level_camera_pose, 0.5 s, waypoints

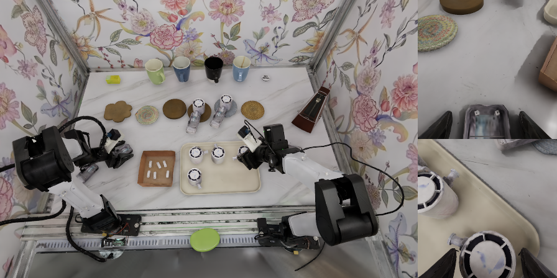R 145 826 418, -45 78 44, 70 0 71, 71. L -335 865 452, 67 56 49, 59 -1 -80, 69. Camera 878, 0 87 50, 100 0 0
R536707355455578544570500571071 L416716363567556549559499420069

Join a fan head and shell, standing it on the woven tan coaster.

R536707355455578545570500571031 L416717363567556549559499420029
